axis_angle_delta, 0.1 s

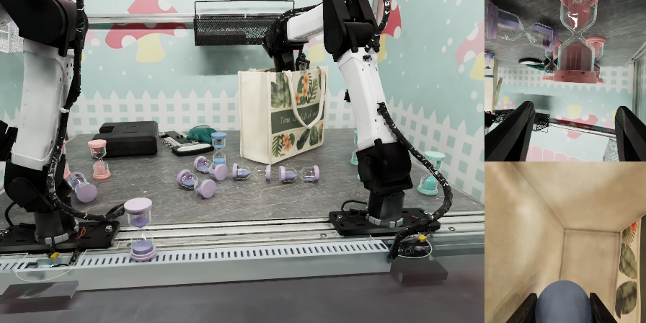R 511 -226 156, 52 -26 -81, -65 -74 -18, 42. L 133 429 125, 73 -24 -65, 31 95 0, 64. Camera -560 28 346, 94 -9 -34, -9 -100 0

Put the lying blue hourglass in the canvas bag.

right position: 0.0 -0.1 -3.0; rotation: 0.06 0.99 -0.16 3.1; gripper: 0.0
left position: 0.0 0.0 0.0
